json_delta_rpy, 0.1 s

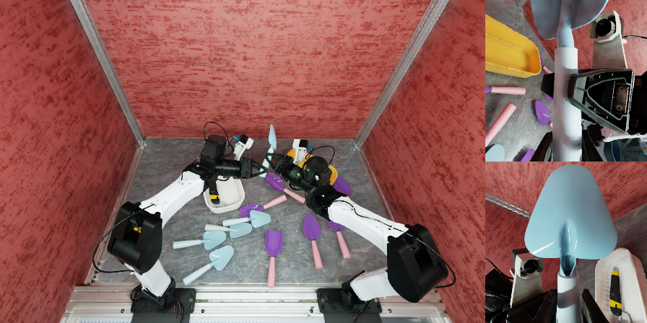R 387 -39 282, 70 71 -8, 28 -37 -88, 21. L 345 -15 262, 12 -96 -26, -52 -28 81, 24. Camera -125 62 887, 63 -1 -78, 0 -100 2

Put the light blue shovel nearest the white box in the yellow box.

{"right": {"grip": 0.00}, "left": {"grip": 0.57}}
